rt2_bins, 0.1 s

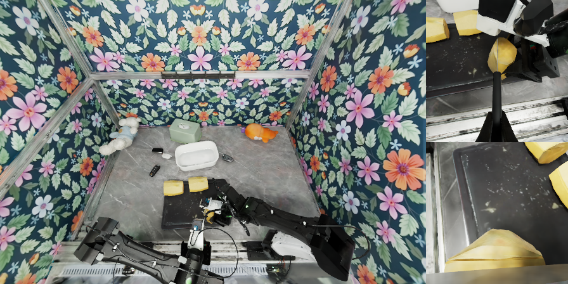R 137 -56 72, 12 62 -78, 98 -21 -2, 64. L 28 -14 146, 72 -15 -68, -16 -99 6, 9. Camera -112 -63 889, 63 0 -78, -1 -100 -1

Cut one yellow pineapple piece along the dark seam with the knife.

0 128 128 128 128 128 128 88 128 128 128 128 128 128 254
